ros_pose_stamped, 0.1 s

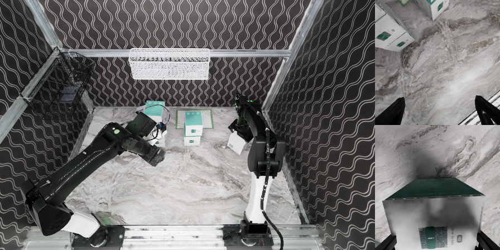R 437 -337 107, 7 -15 -99, -75 -66 4, 82. L 269 84 234, 32 -26 -91, -64 -77 0, 92. Camera -123 -47 895, 63 -1 -78, -1 -100 1
right_pose: {position: {x: 0.4366, y: -0.3374, z: 0.1068}, orientation: {x: 0.909, y: -0.409, z: 0.065, w: 0.053}}
right_gripper: {position: 0.0815}
left_pose: {position: {x: 0.2688, y: 0.0839, z: 0.2341}, orientation: {x: 0.920, y: -0.330, z: 0.197, w: 0.070}}
left_gripper: {position: 0.0920}

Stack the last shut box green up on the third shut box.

right_pose: {position: {x: 0.4473, y: -0.3414, z: 0.1537}, orientation: {x: 0.907, y: -0.402, z: 0.112, w: 0.051}}
right_gripper: {position: 0.0764}
left_pose: {position: {x: 0.2686, y: 0.0840, z: 0.2343}, orientation: {x: 0.920, y: -0.330, z: 0.197, w: 0.069}}
left_gripper: {position: 0.0924}
